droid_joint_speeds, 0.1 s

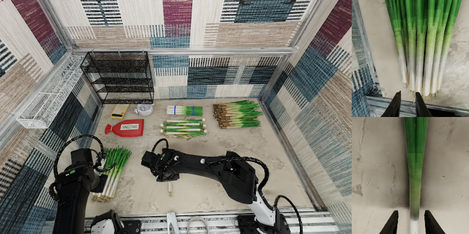R joints 66 128 101 -59 8 60, 208 89 27, 14 1 -99, 8 -100 0, 36. L joints 21 53 41 -62 -9 30, 162 394 109, 19 25 -95, -12 -95 -28, 21. Camera -45 51 798, 63 -1 -78, -4 -100 -1

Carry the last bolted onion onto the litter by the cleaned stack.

[0.00, -0.01, 0.00, -0.01, 0.00, -0.01, 0.62, 0.00, 0.00, 0.00, 0.00, 0.00, 0.00, 0.77]
